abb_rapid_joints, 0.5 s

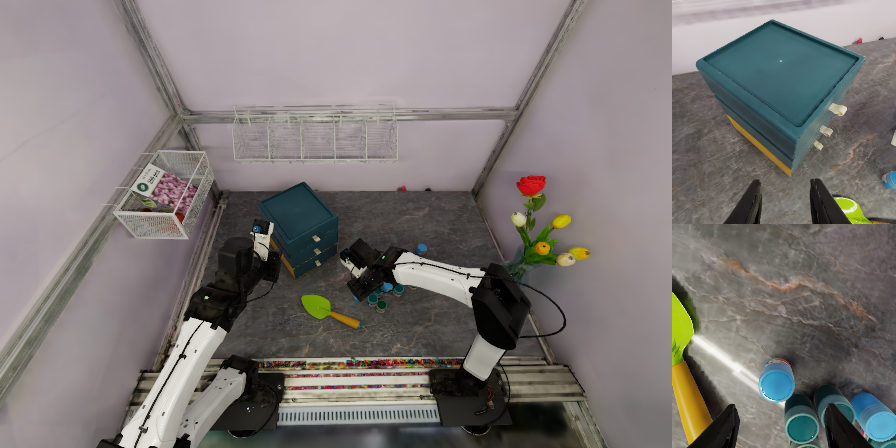R joints 49 101 71 -44 5 7, 264 -24 82, 23 18 -96, 63 -77 1, 55. L joints -15 46 50 -34 0 0, 280 225 270, 82 -24 -51, -28 -96 0, 34. Camera -126 70 891, 62 -2 -78, -2 -100 1
T_ROB_R: MoveAbsJ [49.0,101.2,71.5,-43.6,4.5,7.2], vmax, fine, tool0;
T_ROB_R: g_MoveTo 54.5;
T_ROB_L: MoveAbsJ [-15.4,46.0,50.3,-34.1,0.0,0.3], vmax, fine, tool0;
T_ROB_L: g_MoveTo 34.1;

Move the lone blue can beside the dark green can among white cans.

T_ROB_R: MoveAbsJ [49.6,103.4,68.9,-38.6,4.5,8.4], vmax, fine, tool0;
T_ROB_R: g_MoveTo 54.1;
T_ROB_L: MoveAbsJ [-15.4,46.1,50.3,-34.1,0.0,0.3], vmax, fine, tool0;
